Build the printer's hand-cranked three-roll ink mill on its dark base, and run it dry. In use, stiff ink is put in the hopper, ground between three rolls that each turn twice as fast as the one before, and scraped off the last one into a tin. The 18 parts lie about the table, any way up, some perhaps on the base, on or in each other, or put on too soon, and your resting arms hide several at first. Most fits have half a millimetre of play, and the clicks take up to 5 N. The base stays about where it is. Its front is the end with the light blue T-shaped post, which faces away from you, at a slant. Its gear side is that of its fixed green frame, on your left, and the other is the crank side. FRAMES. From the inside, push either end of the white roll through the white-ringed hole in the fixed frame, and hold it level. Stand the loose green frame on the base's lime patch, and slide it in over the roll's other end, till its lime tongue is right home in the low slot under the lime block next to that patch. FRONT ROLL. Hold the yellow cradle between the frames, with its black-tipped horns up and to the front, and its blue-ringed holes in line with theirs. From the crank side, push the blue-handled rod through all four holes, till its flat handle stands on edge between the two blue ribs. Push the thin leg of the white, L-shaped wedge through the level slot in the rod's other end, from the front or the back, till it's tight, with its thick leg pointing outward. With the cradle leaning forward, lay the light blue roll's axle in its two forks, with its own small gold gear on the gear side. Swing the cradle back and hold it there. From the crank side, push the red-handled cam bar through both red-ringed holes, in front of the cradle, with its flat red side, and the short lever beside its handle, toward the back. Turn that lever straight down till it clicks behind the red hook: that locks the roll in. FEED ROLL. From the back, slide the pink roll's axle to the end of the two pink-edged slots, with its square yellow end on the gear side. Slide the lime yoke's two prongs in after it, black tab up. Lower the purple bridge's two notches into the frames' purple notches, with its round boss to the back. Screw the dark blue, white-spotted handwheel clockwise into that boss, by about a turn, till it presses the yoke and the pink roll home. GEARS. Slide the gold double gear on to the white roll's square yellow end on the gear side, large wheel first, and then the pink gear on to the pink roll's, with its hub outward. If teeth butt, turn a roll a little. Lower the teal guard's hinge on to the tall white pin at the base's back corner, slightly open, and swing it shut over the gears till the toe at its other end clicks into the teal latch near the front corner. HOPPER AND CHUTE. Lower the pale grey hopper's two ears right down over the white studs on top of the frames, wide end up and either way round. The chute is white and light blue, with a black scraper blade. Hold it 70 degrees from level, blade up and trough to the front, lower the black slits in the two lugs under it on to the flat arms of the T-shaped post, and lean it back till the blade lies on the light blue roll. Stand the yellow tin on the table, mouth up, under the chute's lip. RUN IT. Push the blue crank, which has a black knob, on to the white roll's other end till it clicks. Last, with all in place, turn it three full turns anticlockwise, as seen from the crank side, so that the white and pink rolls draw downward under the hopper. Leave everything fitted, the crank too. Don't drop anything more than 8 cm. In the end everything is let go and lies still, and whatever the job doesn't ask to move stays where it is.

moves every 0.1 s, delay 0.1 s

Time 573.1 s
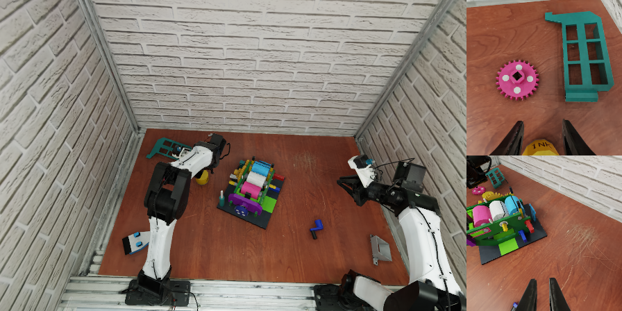C552 R591665353447554565577499563015 L454708392442573534535485592040

L466508484490498512500
L467506487492498511500
L469504489494498510500
L471502491495498509500
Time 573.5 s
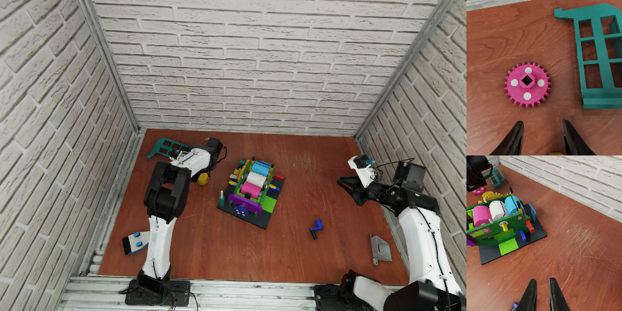C552 R591665353447554565577499563015 L451713390440574530536492593040

L472501492496498509500
L472501492496498509500
L473500492496497509500
L474498492496497509500
